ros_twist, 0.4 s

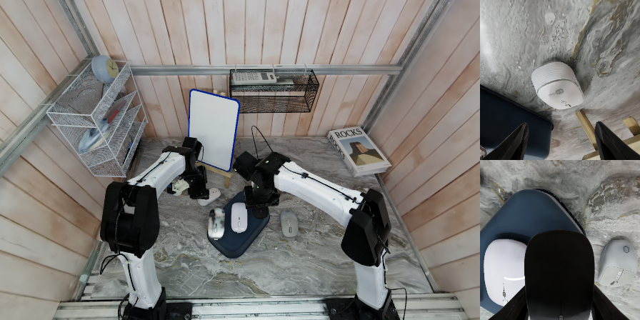R 306 -13 127, 14 1 -99, 10 -99 0, 55. L 398 189 80, 11 -25 -96, 98 17 7, 67. Camera -48 62 800, 63 -1 -77, -2 -100 0

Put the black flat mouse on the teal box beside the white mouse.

right_twist: {linear: {x: 0.001, y: -0.007, z: -0.009}, angular: {x: -0.02, y: -0.01, z: -0.02}}
right_gripper: {position: 0.045}
left_twist: {linear: {x: 0.000, y: 0.000, z: 0.000}, angular: {x: 0.00, y: 0.00, z: 0.00}}
left_gripper: {position: 0.067}
